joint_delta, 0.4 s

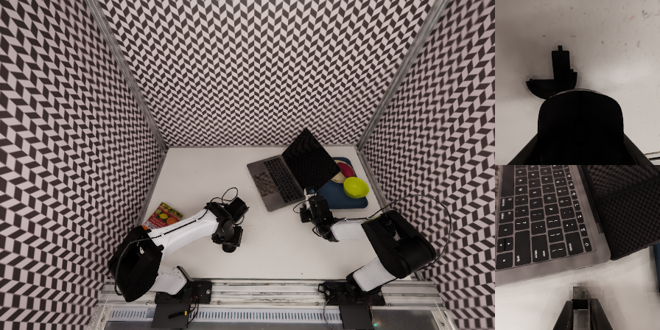R joints 24 92 25 24 11 10, 337 -191 22, 73 11 -67, 15 -99 1, 13. L joints -43 81 48 -52 0 -33, 173 141 59, 4 -6 -100, -17 -98 5, 58. Camera -105 48 874, 63 3 -78, 1 -100 -3

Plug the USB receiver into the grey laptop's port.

R500500498519500501487 L499505497458494497460
